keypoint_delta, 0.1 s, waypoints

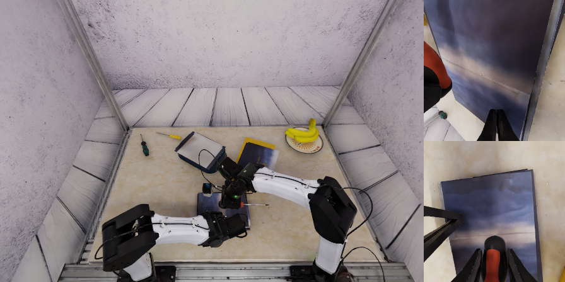R 35 804 377, -34 94 2, 11 2 99, 29. L -11 840 320, -4 80 59, -1 59 -80, 0. Camera 880, -1 75 66, 100 2 0

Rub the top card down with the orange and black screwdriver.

R418493512515505530511505471 L499510498507505492507506493
